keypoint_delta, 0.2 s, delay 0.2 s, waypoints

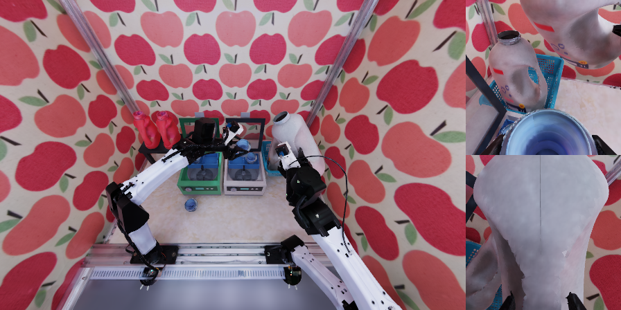R 234 403 343, 26 3 97, 74 -65 -18, 42. L 43 444 416, 92 31 22, 24 -2 -97, 66. Camera 797, 0 77 64, 100 0 0

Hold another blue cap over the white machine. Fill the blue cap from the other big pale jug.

R586488551517460495462528509 L500500500490501540510499460
